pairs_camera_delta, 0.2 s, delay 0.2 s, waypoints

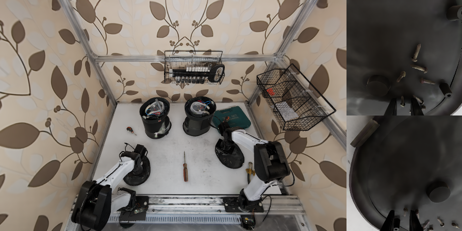R 316 240 933, 2 62 78, 83 43 -36, 16. L -198 355 857, 0 63 78, 99 -10 8, 17. Camera 909, -2 -61 -79

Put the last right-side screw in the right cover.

R: position x=-57 y=+17 z=-62 rotation rx=+1.0 ry=+7.5 rz=+9.7 grip=+1 | L: position x=+2 y=-13 z=-12 rotation rx=+1.0 ry=+1.0 rz=-0.2 grip=-1
